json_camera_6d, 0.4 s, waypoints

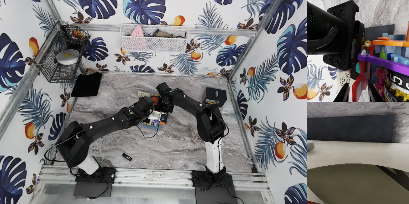R 55 47 1022, -19 33 92, 95 31 8, 14. L -14 45 915, 33 -13 93, -20 96 20, 28. Camera 936, 2 -56 -83
{"right": {"position": [0.055, 0.047, 1.022], "rotation": [0.264, -0.890, 0.371, 0.946, 0.314, 0.080], "gripper": 0.014}, "left": {"position": [-0.014, 0.045, 0.915], "rotation": [0.922, 0.251, -0.295, -0.197, 0.960, 0.199], "gripper": 0.028}}

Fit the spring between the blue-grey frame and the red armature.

{"right": {"position": [0.063, 0.025, 1.001], "rotation": [0.274, -0.875, 0.399, 0.941, 0.330, 0.079], "gripper": 0.014}, "left": {"position": [-0.014, 0.045, 0.915], "rotation": [0.922, 0.250, -0.294, -0.197, 0.960, 0.200], "gripper": 0.028}}
